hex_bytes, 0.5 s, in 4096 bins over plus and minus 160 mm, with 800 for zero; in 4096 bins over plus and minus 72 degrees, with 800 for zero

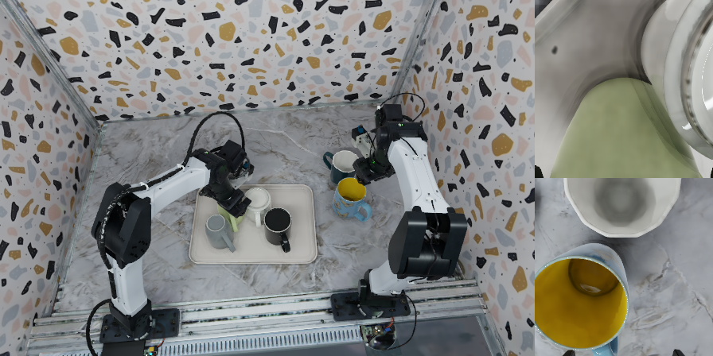R 260 764 496, -3 98 22, 93 -5 38, 54. L -134 870 473, 9 99 10, 78 0 -63, 95. Camera 943, -2 84 54, 100 2 0

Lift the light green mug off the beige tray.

8038027FA8018007FD6D37FD7FB8008067FF8009F1
